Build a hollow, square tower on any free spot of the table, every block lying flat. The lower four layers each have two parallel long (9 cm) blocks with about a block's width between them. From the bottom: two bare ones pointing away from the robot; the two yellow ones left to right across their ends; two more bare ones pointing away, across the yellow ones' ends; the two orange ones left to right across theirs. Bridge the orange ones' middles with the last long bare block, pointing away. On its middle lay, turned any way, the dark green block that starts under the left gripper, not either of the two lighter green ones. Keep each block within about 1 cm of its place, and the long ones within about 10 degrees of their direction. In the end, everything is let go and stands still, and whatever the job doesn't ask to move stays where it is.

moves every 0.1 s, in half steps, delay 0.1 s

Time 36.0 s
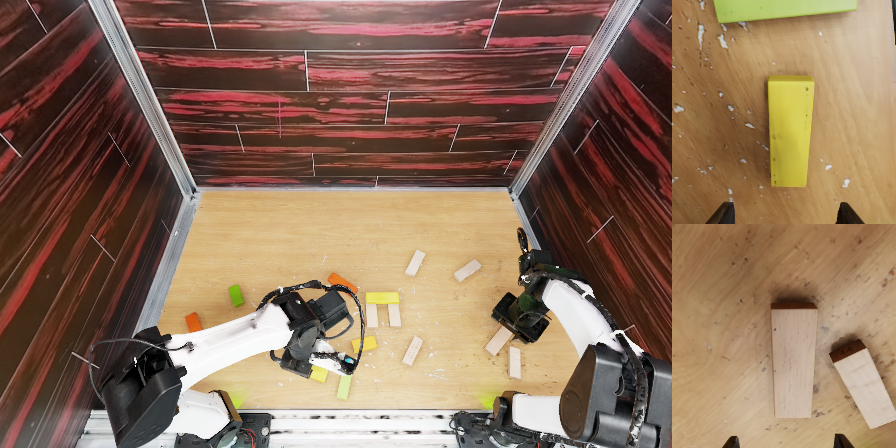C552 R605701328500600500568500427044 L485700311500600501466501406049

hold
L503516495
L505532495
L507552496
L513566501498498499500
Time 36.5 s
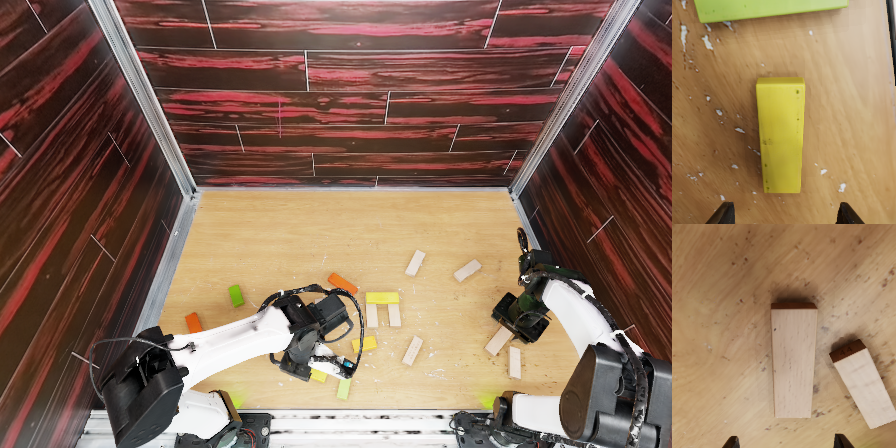C552 R605701328500600500568500427044 L484703309499600500464500407049

L514568505
L517562508
L519544509502498493500
L520530511502498493500
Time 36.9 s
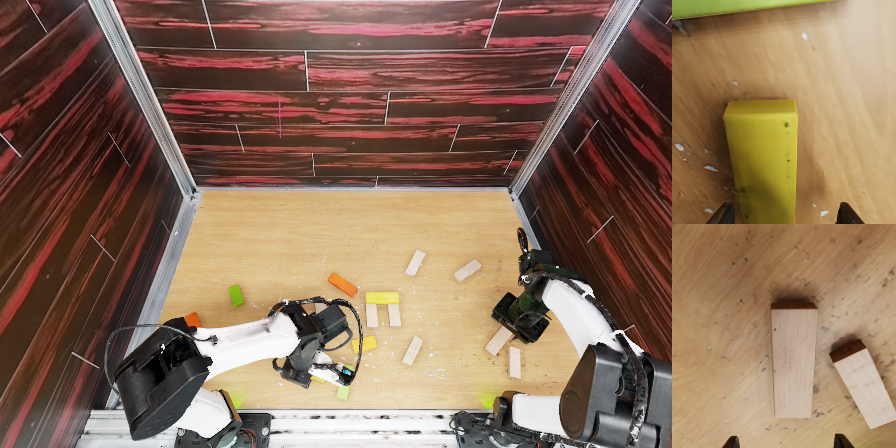C552 R605701328500600500568500427044 L483713308497600498464497407049

L517516510503496495500
L512510507
L507508504
L504508501
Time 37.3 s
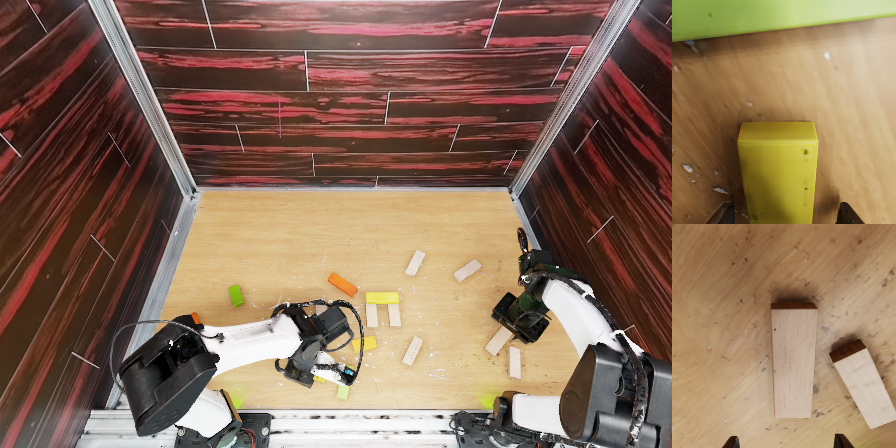C552 R605701328500600500568500427044 L485715309499600500464500407049

L502508501
L502506499
L502506499498498501469
L502504499500498500469
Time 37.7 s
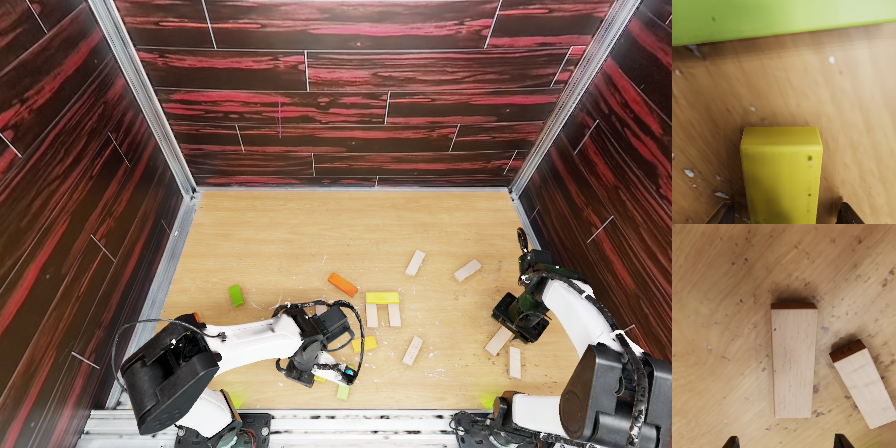C552 R605701328500600500568500427044 L485715309499600500464500407043

L502474499499498498482
L502444499499498498490
L502424501499500498490
L507408504501500496490
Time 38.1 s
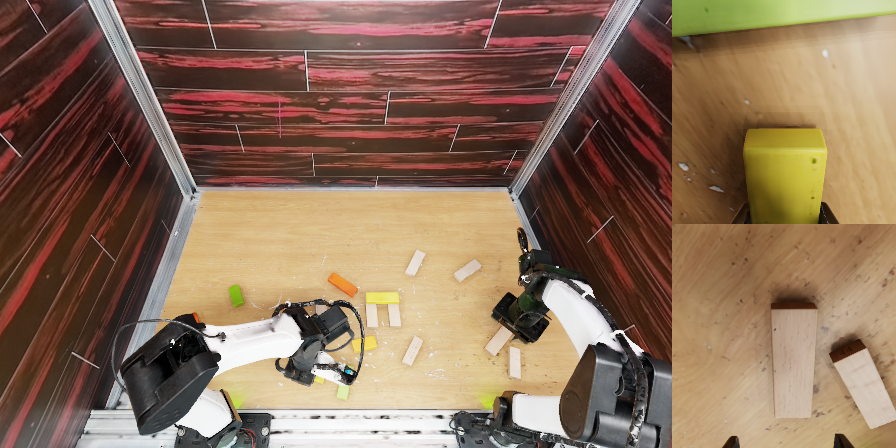C552 R605701328500600500568500427044 L485713309498600499465499406029

L502432499
L494460493
L491480490
L497482495
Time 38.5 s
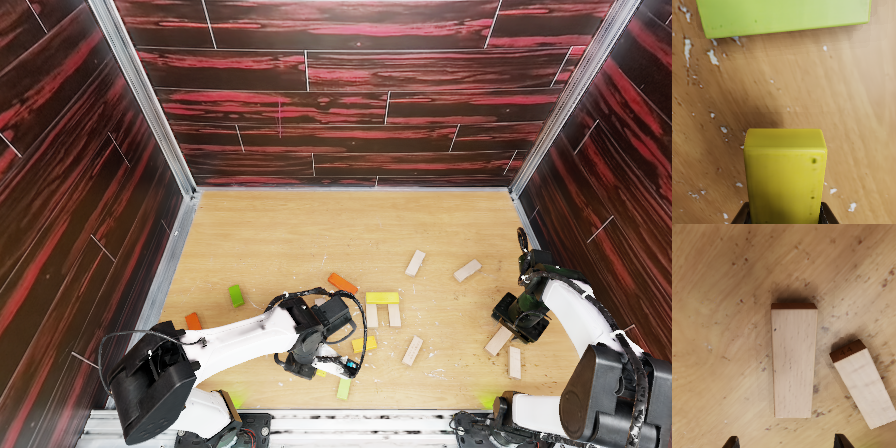C552 R605701328500600500568500427044 L486705310499600500465500406029

L501482498
L504482501
L507484502
L507486502
